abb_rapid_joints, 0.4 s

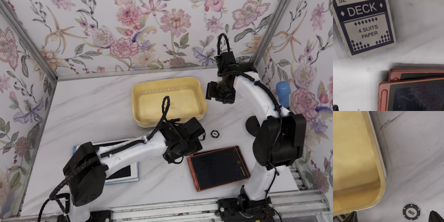R joints 7 105 95 -62 -1 21, 409 -252 162, 30 5 -95, -23 -96 -13, 63. L joints -63 114 92 -48 -3 -78, 217 -97 91, 21 -26 -94, 23 -92 30, 92. Camera -84 -14 847, 55 -3 -84, -8 -100 -2
T_ROB_R: MoveAbsJ [7.4,104.9,94.7,-61.9,-1.4,20.7], vmax, fine, tool0;
T_ROB_R: g_MoveTo 63.2;
T_ROB_L: MoveAbsJ [-62.8,114.5,91.5,-48.1,-3.3,-78.1], vmax, fine, tool0;
T_ROB_L: g_MoveTo 92.3;

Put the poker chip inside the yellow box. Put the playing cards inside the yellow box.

T_ROB_R: MoveAbsJ [9.9,99.8,81.4,-59.5,3.4,32.2], vmax, fine, tool0;
T_ROB_R: g_MoveTo 64.0;
T_ROB_L: MoveAbsJ [-62.9,125.0,109.1,-66.2,-15.3,-85.4], vmax, fine, tool0;
T_ROB_L: g_MoveTo 93.3;
